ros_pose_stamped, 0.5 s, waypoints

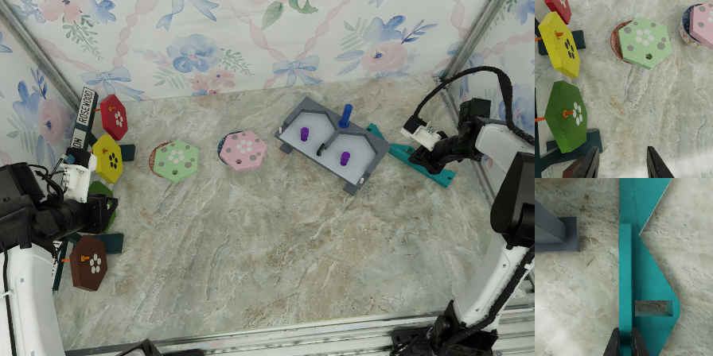R 451 -374 34, 34 35 -87, 70 -71 -1, 9. L 312 364 227, 59 -17 -79, -22 -97 5, 38. Camera 3 52 853, 47 -2 -88, -9 -100 -2
right_pose: {position: {x: 0.4507, y: -0.3741, z: 0.0335}, orientation: {x: -0.896, y: -0.364, z: -0.232, w: 0.101}}
right_gripper: {position: 0.0088}
left_pose: {position: {x: 0.3117, y: 0.3644, z: 0.2265}, orientation: {x: 0.941, y: -0.099, z: 0.319, w: 0.059}}
left_gripper: {position: 0.0383}

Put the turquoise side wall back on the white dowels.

right_pose: {position: {x: 0.4507, y: -0.3741, z: 0.0835}, orientation: {x: -0.896, y: -0.364, z: -0.232, w: 0.103}}
right_gripper: {position: 0.0000}
left_pose: {position: {x: 0.3121, y: 0.3645, z: 0.2262}, orientation: {x: 0.941, y: -0.099, z: 0.319, w: 0.059}}
left_gripper: {position: 0.0385}
